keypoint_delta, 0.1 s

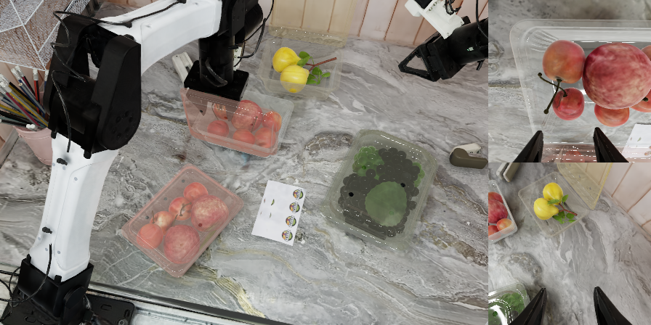R 306 541 571, -46 75 47, 72 2 69, 50. L -48 637 528, -4 100 -3, 96 3 -28, 49. Camera 720, 0 84 54, 100 -1 0

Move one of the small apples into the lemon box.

R500500500503500503497500497 L496522502512498502503501506
